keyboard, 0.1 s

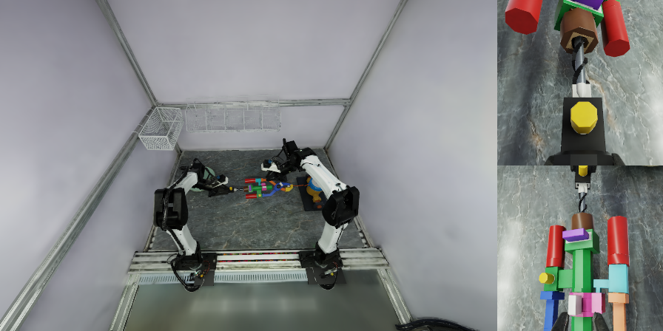R 94 678 453, -71 70 -3, -6 -1 100, 16. L -141 781 440, 81 59 4, 5 1 -100, 30. Camera 889, -1 78 62, 100 1 0

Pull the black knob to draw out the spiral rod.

R> x1 L> a3 x30
